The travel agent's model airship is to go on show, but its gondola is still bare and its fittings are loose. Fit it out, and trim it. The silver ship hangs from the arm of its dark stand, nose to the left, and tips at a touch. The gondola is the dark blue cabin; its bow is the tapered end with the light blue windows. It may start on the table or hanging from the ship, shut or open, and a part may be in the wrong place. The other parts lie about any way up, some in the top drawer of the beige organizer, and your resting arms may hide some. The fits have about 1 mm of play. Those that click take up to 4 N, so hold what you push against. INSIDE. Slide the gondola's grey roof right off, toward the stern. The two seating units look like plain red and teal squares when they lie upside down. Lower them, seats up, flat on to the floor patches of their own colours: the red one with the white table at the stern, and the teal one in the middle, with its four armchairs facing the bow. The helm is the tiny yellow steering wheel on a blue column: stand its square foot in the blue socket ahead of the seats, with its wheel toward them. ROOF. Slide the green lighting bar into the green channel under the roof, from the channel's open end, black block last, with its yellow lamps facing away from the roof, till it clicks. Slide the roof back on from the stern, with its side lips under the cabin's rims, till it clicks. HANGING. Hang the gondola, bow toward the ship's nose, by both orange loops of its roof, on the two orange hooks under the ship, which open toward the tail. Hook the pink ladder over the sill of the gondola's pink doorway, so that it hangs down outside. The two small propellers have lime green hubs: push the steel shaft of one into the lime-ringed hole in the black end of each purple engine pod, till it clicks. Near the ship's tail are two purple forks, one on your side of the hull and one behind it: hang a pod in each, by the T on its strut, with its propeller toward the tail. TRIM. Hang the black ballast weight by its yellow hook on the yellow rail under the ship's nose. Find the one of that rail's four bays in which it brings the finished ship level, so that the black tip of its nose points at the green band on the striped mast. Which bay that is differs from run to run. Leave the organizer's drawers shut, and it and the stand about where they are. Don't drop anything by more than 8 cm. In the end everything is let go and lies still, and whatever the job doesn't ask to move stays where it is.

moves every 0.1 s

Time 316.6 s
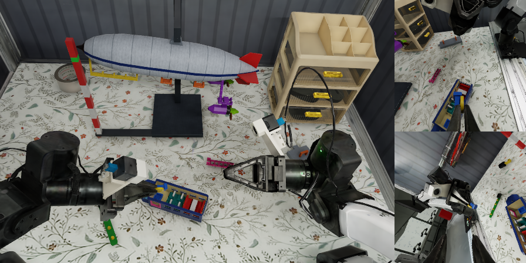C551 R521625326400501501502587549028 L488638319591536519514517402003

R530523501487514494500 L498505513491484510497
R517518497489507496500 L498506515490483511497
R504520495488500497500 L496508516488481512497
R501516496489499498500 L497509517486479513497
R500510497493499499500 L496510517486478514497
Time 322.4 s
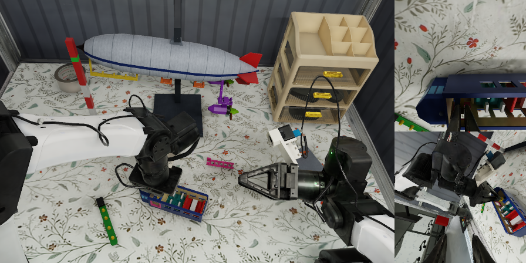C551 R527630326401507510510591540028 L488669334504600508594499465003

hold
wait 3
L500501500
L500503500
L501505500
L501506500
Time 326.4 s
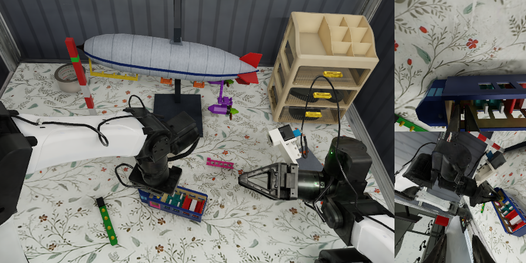C551 R527630326401507510510591540028 L489669335505600509594499465003

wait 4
L499501498
L498501497
L498501497
L497502497
L496504497
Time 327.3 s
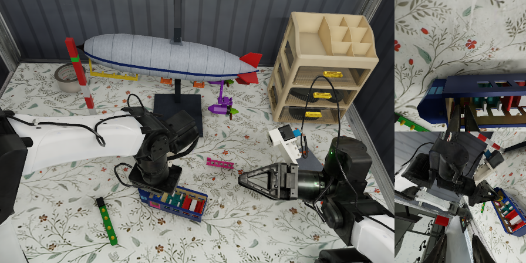C551 R527630326401507510510591540028 L489668335506599510594498465003

L496504497
L496504497
L496504497
L497504497
L498503498
L499502499
hold
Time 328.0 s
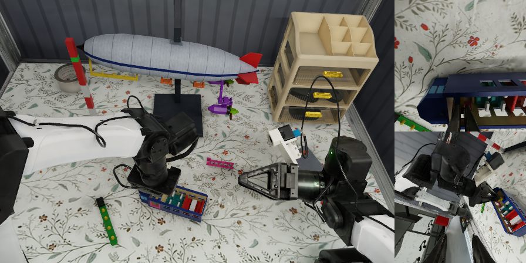C551 R527630326401507510510591540028 L488669334505600509594499465003

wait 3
L501502500
L501504500
L501506501
L501507501
L502508502
L502510502
L502510502
L502510501
L503509501
L502509502
L502510502
L502509502
L502510501
L502509501
L502504502
L503499502
L503499502
L503499501
L503499502
L503499502
L503499502
L503499503
L503499503
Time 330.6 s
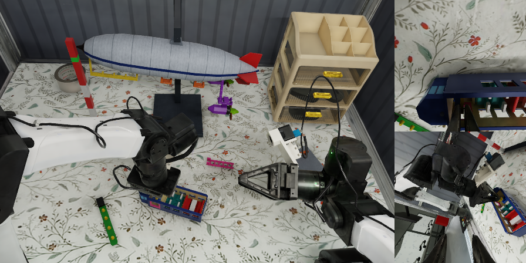C551 R527630326401507510510591540028 L488669334505600509594498465003

L503499502
hold
L500502500
L499503500
L499502500
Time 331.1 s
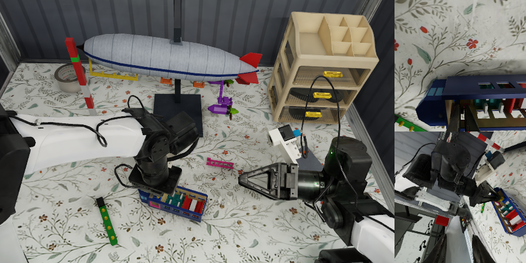C551 R527630326401507510510591540028 L489669335505599509594498465003

hold
hold
hold
L500499499
L499499498
L499499498
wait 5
L499499498
L499499498
L499499498
L498499498
L498499499
hold
hold
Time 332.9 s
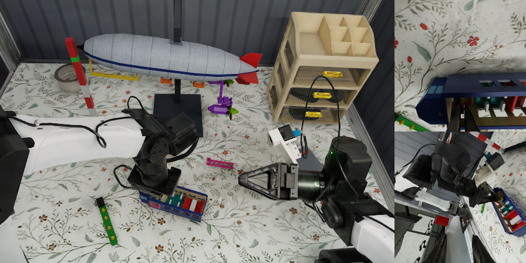C551 R527630326401507510510591540028 L488669334505599509594498465003

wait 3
L500502500
L500504500
L500505501
L501506501
L502507502
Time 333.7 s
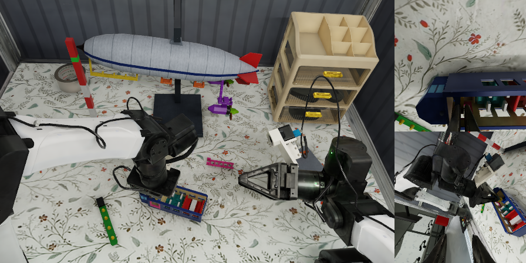C551 R527630326401507510510591540028 L487670333505600508594499465003

L502509502
L502509502
L502509502
L502509502
L502509502
L502509502
L502509502
L502509501
L502509501
L502503502
L503498503
L503498503
L503498503
L503498503
L503498503
L503499503
L502500502
hold
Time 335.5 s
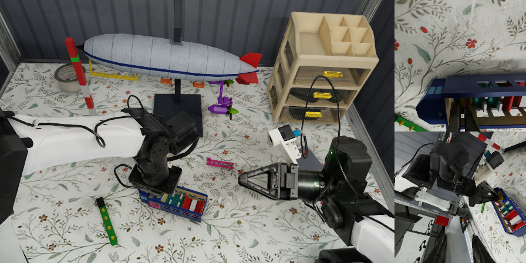C551 R527630326401507510510591540028 L489669335506599509594498465003

L500502499
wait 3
L499501500
L498501499
hold
hold
L499501499
L498501499
L498501499
L498501498
L498501498
L499500498
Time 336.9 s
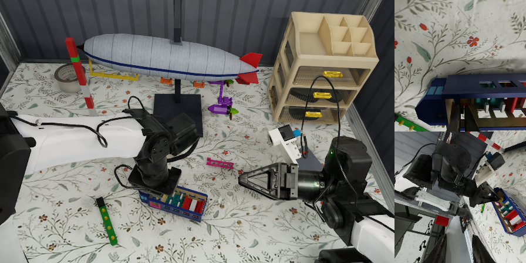C551 R527630326401507510510591540028 L488669334505600509594499465003

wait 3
L500498501
L501497501
L501497501
L501497501
L501497502
L501498502
L502497501
L502498501
L502498501
L501498502
L501498501
L502498501
L502498501
L502498501
L501498501
hold
hold
L500502500
L500504500
L499506500
L499507499
L498509499
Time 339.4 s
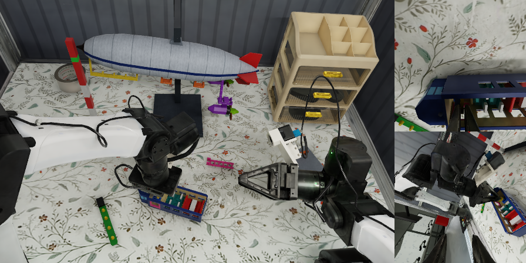C551 R527630326401507510510591540028 L489669334505599509594498465003

L498511498
L497511498
L497511497
L497509497
L497509497
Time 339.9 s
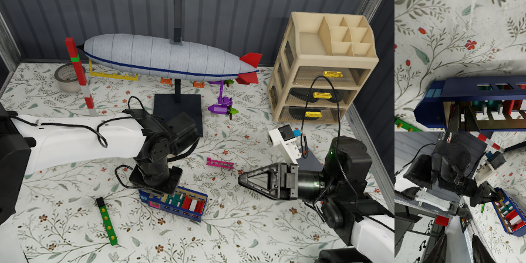C551 R527630326401507510510591540028 L489669335506599510594498465003

L496509497
L496509497
L497508497
L498506498
L499505498
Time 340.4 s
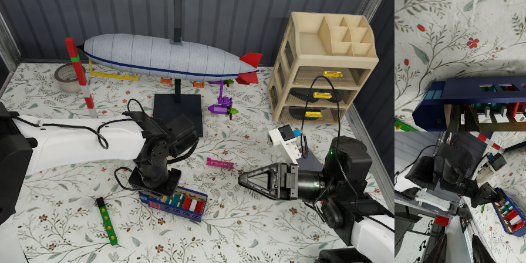C551 R527630326401507510510591540028 L488671334506599509594498465003

L499504499
L499503499
L499503499
L499503499
L499503499
L499502499
L499502499
L499502499
L499501499500500501514
L499500499500500501507
L499499500500499501505
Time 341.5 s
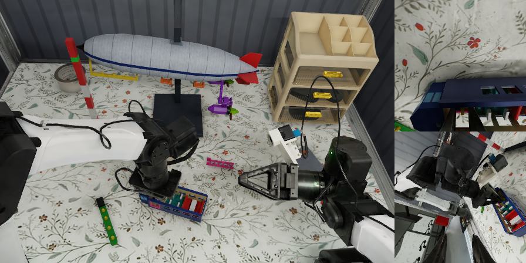C551 R527630326401507510510591540028 L488672334505599509594499465012

L500497501
L501497501
L501497501
L501493500
L502489500
L502485499
L504481500
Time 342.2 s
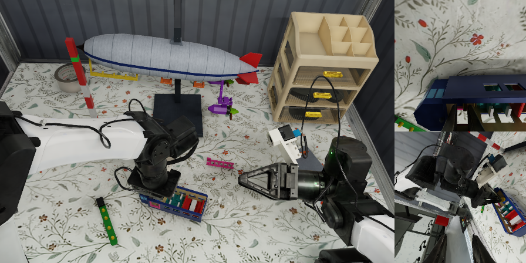C551 R527630326401507510510591540028 L487671334503600508594500465011

L505473500
L506465500502499497500
L495464499501493497529
L484464498500487497529
L471471497499480497516
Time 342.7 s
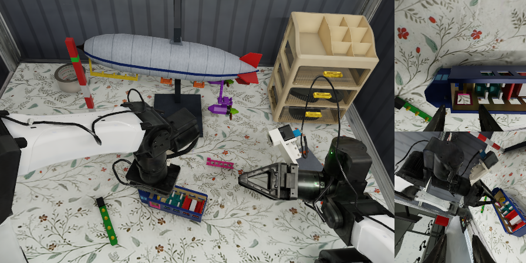C551 R527630326401507510510591540028 L486664333502600507595500470039

L465477498499476497500
L461486498499473497500
L461491495498472498500
L462494497498472497500
L462495499499472497500
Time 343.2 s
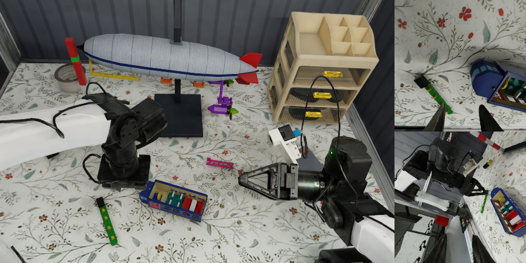C551 R527630326401507510510591540028 L470662333499600503600501502039

L464498501500474497500
L470500501501477497500
L477500502502481497500
L487498503504487496500
L491497504504489496500
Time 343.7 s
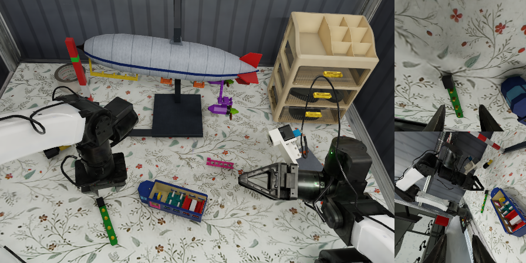C551 R527630326401507510510591540028 L458665333498600500596502527039

L493497505505490496500
L492497505504490496500
L492497504504491496500
L493496504504491497500
L494496504504492497500
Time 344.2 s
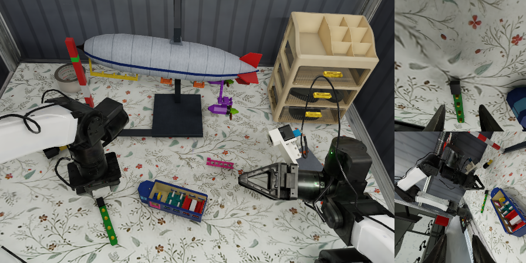C551 R527630326401507510510591540028 L455667334498600500593502536039

L494496504504492497500
L494496504504493497500
L497495503504495497500
L500493503504496497500
L501493503504497497500
